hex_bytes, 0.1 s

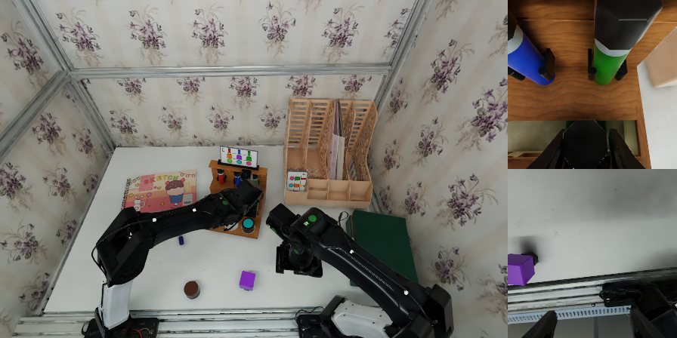R 113 725 248, 0 100 -2, 99 0 -10, 65. L -28 768 505, 16 71 68, 98 -2 -21, 39. Camera 873, 0 76 65, 100 0 0

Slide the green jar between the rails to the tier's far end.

80080080080080080041B8058488007F27FF808934
